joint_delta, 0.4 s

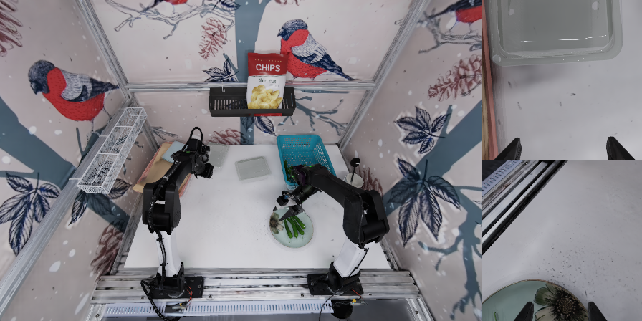R joints 16 105 76 -75 -47 -109, 238 -105 126, -37 67 -64, 88 48 0, 39. L joints -6 117 96 -45 5 11, 483 235 97, 39 -12 -91, -31 -95 0, 69. Camera -107 60 898, 64 -1 -77, -2 -100 0

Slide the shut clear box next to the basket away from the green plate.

done
